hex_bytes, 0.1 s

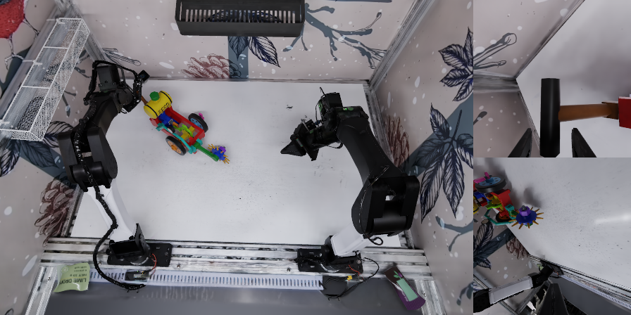R 143 735 398, -71 70 3, 59 62 -52, 0. L -411 786 673, -10 71 70, 66 57 -49, 36. Camera 908, -1 89 45, 100 1 0

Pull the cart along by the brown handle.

800800800800800800FFF7F780D78E8008008009C1
